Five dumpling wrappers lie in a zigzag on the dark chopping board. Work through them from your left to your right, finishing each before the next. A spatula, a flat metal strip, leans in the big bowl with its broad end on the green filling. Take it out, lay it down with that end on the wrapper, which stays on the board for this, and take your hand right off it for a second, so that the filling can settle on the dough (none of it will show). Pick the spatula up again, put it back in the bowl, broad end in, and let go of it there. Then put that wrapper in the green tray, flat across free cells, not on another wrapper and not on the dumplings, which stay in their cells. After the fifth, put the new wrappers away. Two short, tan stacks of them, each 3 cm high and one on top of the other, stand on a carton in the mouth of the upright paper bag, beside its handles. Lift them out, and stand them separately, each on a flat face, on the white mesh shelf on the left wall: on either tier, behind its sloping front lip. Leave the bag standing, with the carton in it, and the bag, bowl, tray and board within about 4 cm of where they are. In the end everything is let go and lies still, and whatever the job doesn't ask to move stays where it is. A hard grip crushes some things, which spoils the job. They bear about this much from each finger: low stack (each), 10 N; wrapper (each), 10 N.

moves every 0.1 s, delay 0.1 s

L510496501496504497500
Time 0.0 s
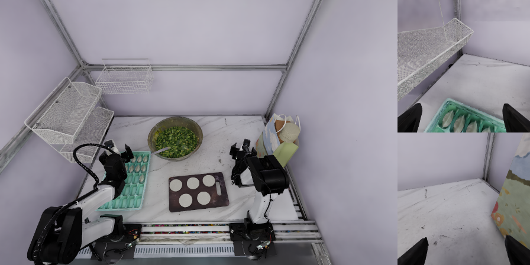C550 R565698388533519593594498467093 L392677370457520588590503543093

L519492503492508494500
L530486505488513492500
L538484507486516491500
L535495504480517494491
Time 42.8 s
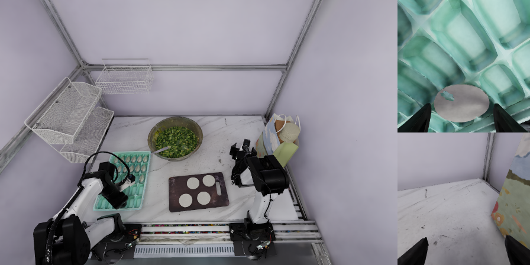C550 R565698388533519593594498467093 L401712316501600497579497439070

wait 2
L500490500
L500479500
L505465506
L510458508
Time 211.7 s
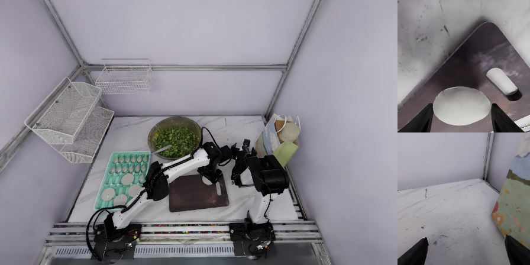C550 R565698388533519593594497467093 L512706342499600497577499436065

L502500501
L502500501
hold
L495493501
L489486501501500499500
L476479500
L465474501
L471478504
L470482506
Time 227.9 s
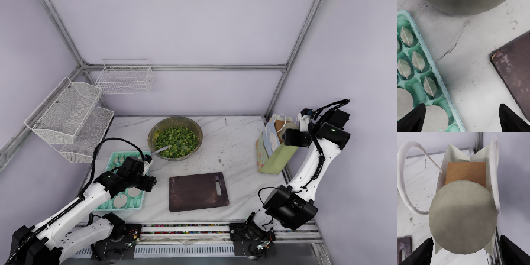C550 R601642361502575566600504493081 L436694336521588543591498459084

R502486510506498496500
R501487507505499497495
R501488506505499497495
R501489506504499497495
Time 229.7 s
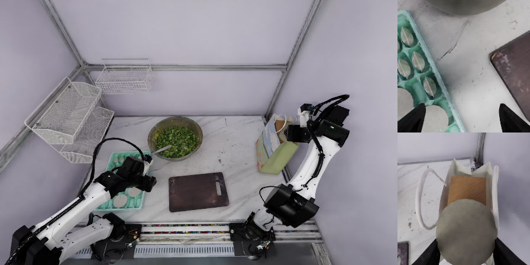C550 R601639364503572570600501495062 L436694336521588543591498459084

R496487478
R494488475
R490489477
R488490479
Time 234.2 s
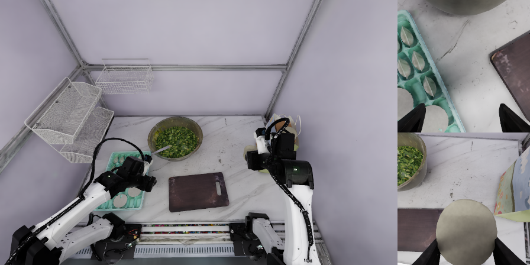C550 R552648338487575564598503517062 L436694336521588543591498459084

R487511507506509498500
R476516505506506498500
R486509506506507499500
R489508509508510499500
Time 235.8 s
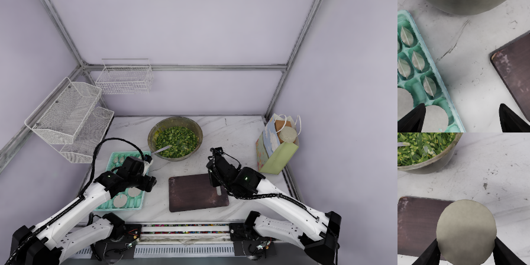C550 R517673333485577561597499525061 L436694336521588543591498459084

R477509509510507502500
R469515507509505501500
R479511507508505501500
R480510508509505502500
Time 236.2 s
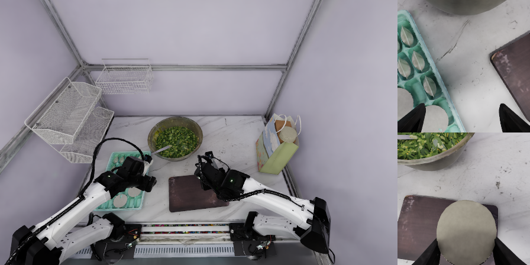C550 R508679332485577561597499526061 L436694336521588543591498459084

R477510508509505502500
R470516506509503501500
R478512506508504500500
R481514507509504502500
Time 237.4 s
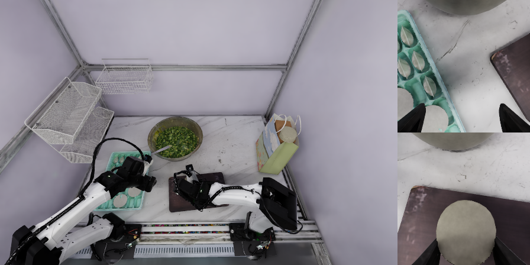C550 R489702331482577561596500529061 L436694336521588543591498459084

R501508508509505500500
R503508507508505499500
R503505507508505499500
R503504507508505500500
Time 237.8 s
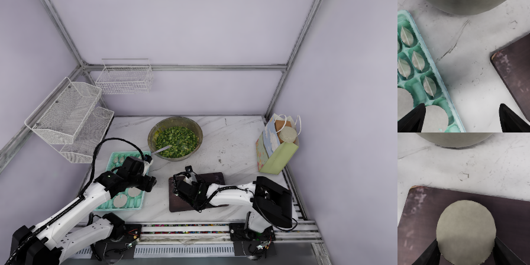C550 R488706331481577562596501528061 L436694336521588543591498459084

R504505506509504500500
R505506506508504499500
R505504506508504499500
R505501507508505499500
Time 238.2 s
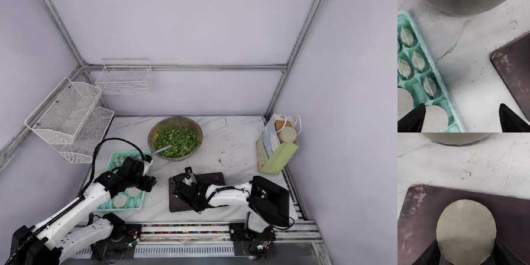C550 R487708331480576562596502528061 L436694336521588543591498459084

R507500506508505498500
R508499506508504498500
R508499506508504498500
R508499506507504498519
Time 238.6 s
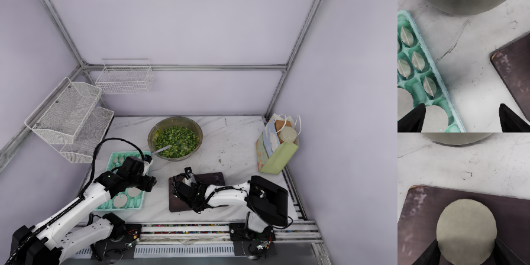C550 R487708331480575563596502528061 L436694336521588543591498459084

R508498506507504498519
R507497505505504498511
R506499503504503497500
R504500501502501498500
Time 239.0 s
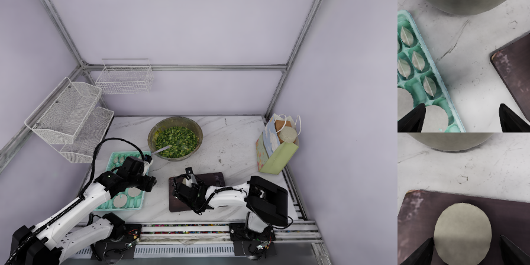C550 R488708333483572568597500525079 L436694336521588543591498459084

R503501500
R502501500
R502501500
R502501499
R502501499
R502501499
hold
R501492496
R502482492
R505468491499501499500
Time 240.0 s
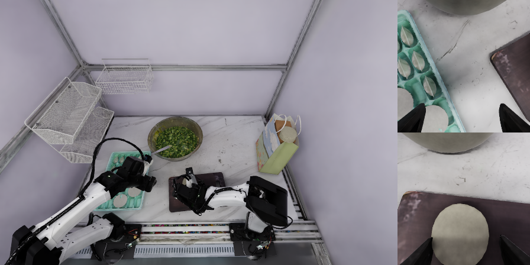C550 R489708332484572568597498525079 L436694336521588543591498459084

R507454492
R505452496500503502500
R514455498500504502500
R524461500499504500500
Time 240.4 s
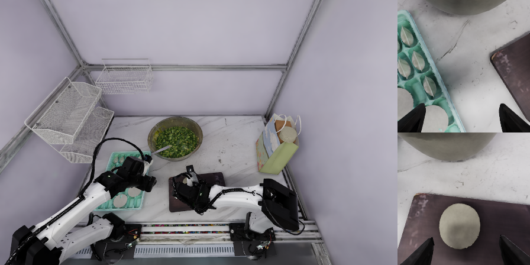C550 R490696330484572568597499524080 L436694336521588543591498459084

R531462502499505499500
R535462505499505500500
R537464507499505501500
R540468507498504500500
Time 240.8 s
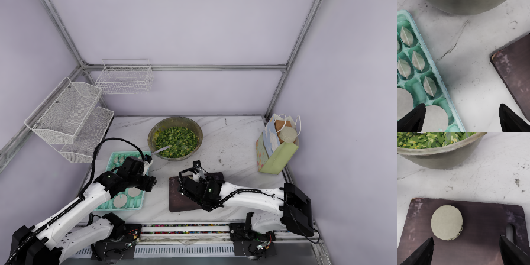C550 R501686331488572569598499519080 L436694336521588543591498459084

R526477503
R525478502
R525477502497499500500
R532472504497500502500
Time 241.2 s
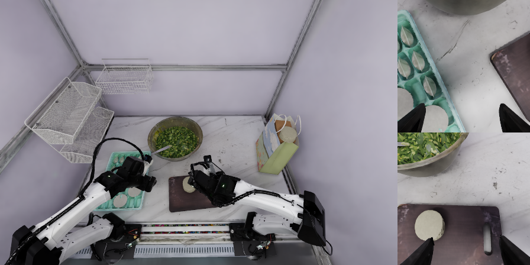C550 R511680334493572569599496514080 L436694336521588543591498459084

R521476501497499503500
R520476501497498502500 L506500499501500500500
R522477501496498501500 L512501497502500500500
R530473503497499502500 L517501496503499499500
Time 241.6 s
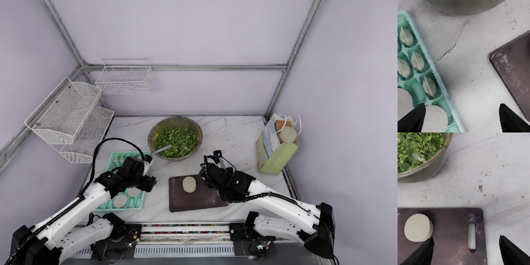C550 R521674336496573568599496510080 L438694335522588542590498457084

R532468503497499503500 L522503497504497499500
R531468502497498503500 L526504496505495499500
R530469502497497502500 L529506496506493499500
R516479499497495502500 L517505499505492499500
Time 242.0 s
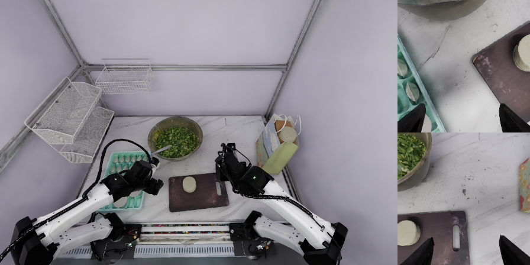C550 R534666339500573568600497503080 L448694332526586544589498454084

R516479498498494503500 L518505500506491499500
R518477500498494503500 L523505499507491499500
R526470503499496504500 L533507495508492499500
R514473501500495504500 L522504500507492498500
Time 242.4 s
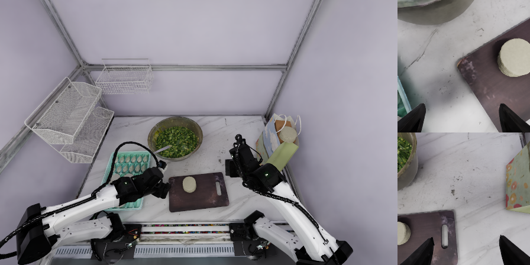C550 R545661340503575566600496500080 L457697329525584548589499455084

R511474500500493504500 L521499504508490497500
R514475501500493504500 L525496505509490496500
R525470504500495504500 L535498501510492496500
R513475504501494504500 L525497503508493496500
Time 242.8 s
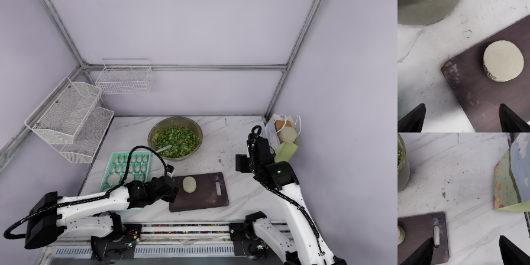C550 R555655341505576565600497496080 L466699327524582552591500458084

R509476504501491504500 L521496506508492496500
R511476505501491504500 L521496507509493496500
R522471507501494504500 L526499506509493497500
R525469509503494503500 L525501504508495497500
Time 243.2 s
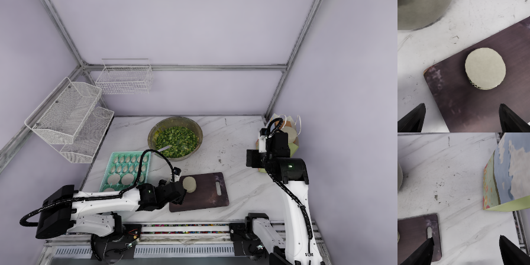C550 R565649342507577563600497492080 L474700326525579557592499461084

R523473511503492503500 L521499506508494497500
R524477511502492503500 L518498507508494497500
R525478513503492503500 L514498507507495498500
R526480515504493503500 L511499507506496499500
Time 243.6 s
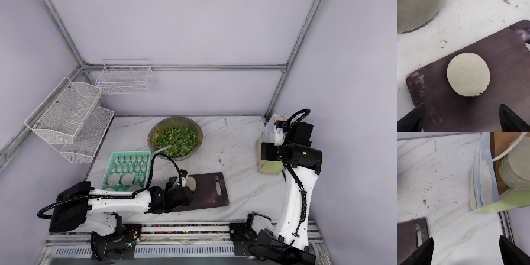C550 R578644345509579561599497490080 L481702326525576560593499463084

R524483516504493503500 L507498506506496499500
R523486517505494503500 L504497505505497499500
R520487516505494503500 L501497504504497500500
R517489515505494503500 L499497505504497500500
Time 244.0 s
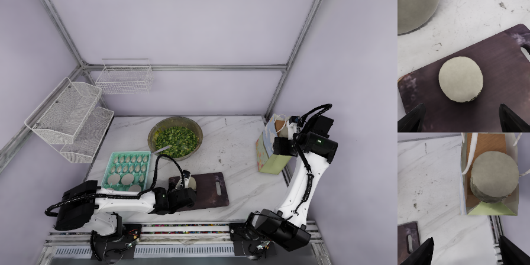C550 R590643349509580559599498488080 L484702327526574562593498464084

R508488512506494502500 L498497505504497501500
R505488511506494502500 L498498504504498501500
R504487511506495502500 L498498504504498502500
R506487511507496502500 L498499503503498501500
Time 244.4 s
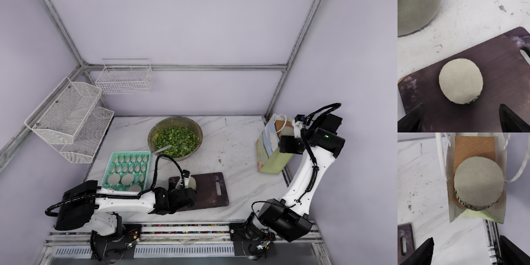C550 R595643351508580559599497489080 L483702327525573563594498465084

R505489511506496503500 L499499502
R503489510506496503500
R502488511506496502500
R502488510506497502500
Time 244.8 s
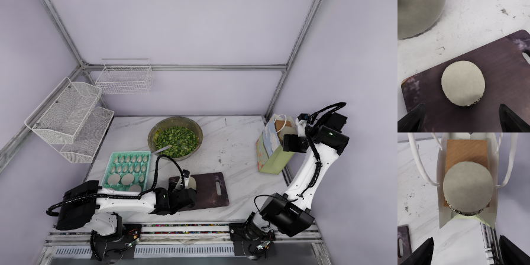C550 R599643352508581558599498489080 L483701328524572565594499466084

R502488509506497502500
R502488509507497502500
R499488508507497502500
R496487508507496502500
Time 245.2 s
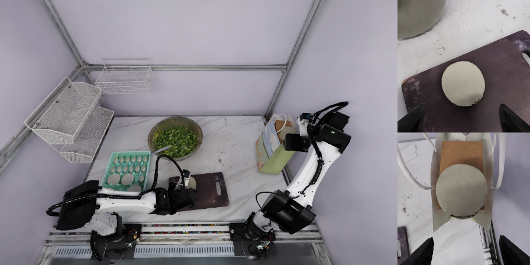C550 R600644352509581558599498488080 L483701328524572565594499466084

R496487508507496502500
R496487508507496502500
R496487508507496502500
R496489507506497502500
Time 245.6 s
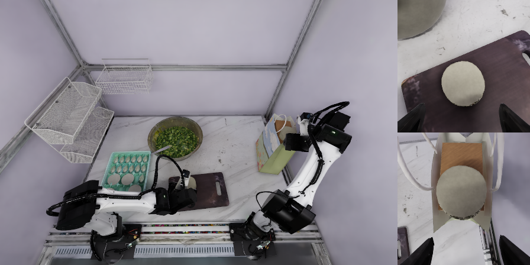C550 R600642353508580560599498489080 L483701328524572565594499466084

R496493505504497502500
R498496504503498501500
R499499502
hold
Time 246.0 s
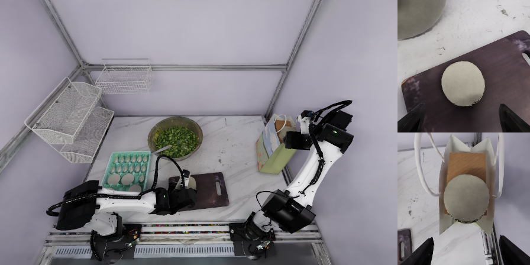C550 R599640354505577563600501492080 L483701328524572565594499466084

hold
hold
hold
hold
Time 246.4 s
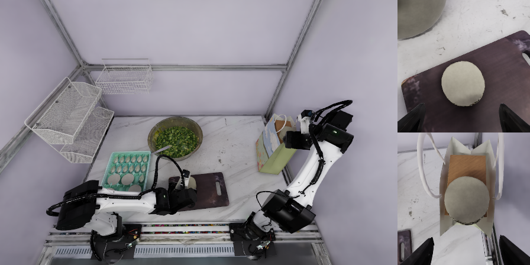C550 R599640355505577564600500492080 L483701328524572565594499466084

R502508507 L502507506
R503514515 L504513512
R504516524 L506519515
R505516531 L507522516
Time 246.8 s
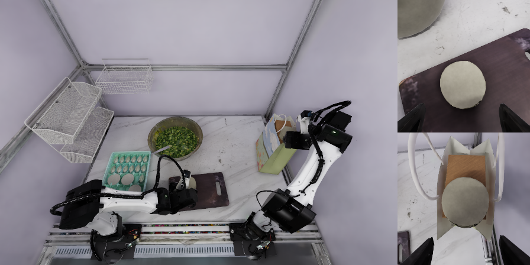C550 R600643357504577564600501493080 L484704330522572565594501467084

R507512529 L506519511
R507509523498503500500 L504517507
R506505513498504499500 L501512503
R504500507499503499500 L500508502
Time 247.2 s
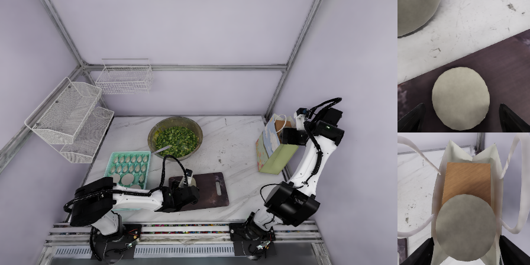C550 R601647365502578563600502493080 L486709333523572566594500467084

R503496503500503498495 L498506501499502500495
R502496502500502498495 L497506501499501500495
R502496502500502498495 L496507501499501501495
R502496502500502498495 L496506500499501501495
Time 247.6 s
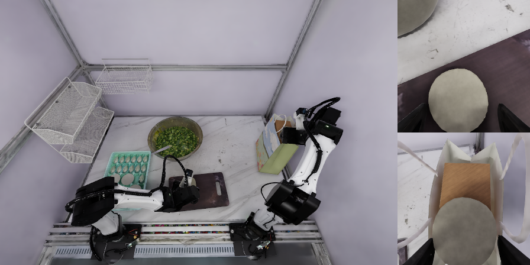C550 R601647365503578563600502492075 L486709333524572565594499466080

R502497502500501498495 L498504500499501500495
R501498502500501499495 L500502500499501500495
R502500501500501499495 L500500500500500500495
R502501501500501500495 L500499500500500500495
